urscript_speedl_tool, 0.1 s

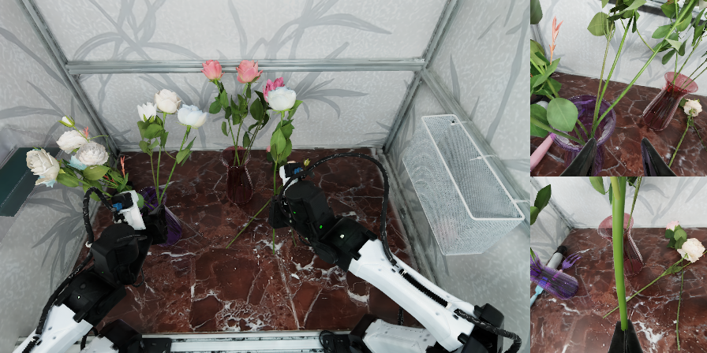R 23 601 411, -44 49 75, 90 28 34, 1. L -288 614 389, 1 25 97, 98 -19 4, 41. Camera 882, 0 78 63, 100 0 0

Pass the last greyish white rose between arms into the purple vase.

speedl(in_tool([0.011, -0.071, 0.048, 0.46, 0.31, -0.44]), a=5) # right
rq_move(255) # right
speedl(in_tool([0.041, 0.079, -0.019, -0.60, 0.00, 0.20]), a=5) # left
rq_move(140) # left
